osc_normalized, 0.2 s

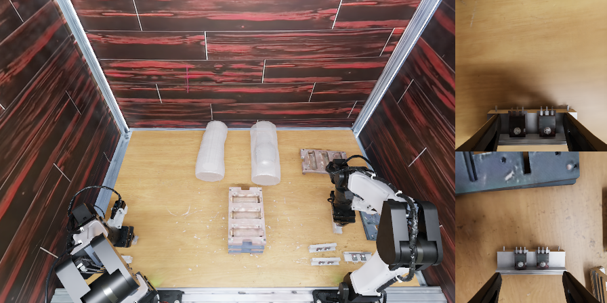R 264 -350 57, -7 -26 -96, -99 16 3, 62. L 202 435 24, 33 -2 -94, -6 -100 0, 61. Camera -111 57 890, 63 0 -78, 0 -100 -1

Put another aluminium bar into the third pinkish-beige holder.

[-0.005, 0.000, -0.010, -0.004, 0.009, 0.008, -0.39, 0.000, 0.000, 0.000, 0.000, 0.000, 0.000, -0.40]
